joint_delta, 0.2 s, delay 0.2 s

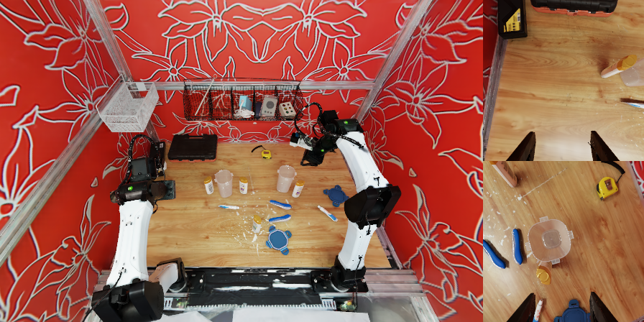R joints 8 114 124 -84 -15 -55, 414 -207 244, 26 30 -92, 89 -44 10, 52. L joints 11 63 66 -60 3 6, 272 351 229, 55 6 -83, 9 -100 -1, 51. Camera -128 62 873, 65 0 -76, 0 -100 0

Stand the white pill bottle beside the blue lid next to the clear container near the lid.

R419529363475349048504 L500500500500500500501
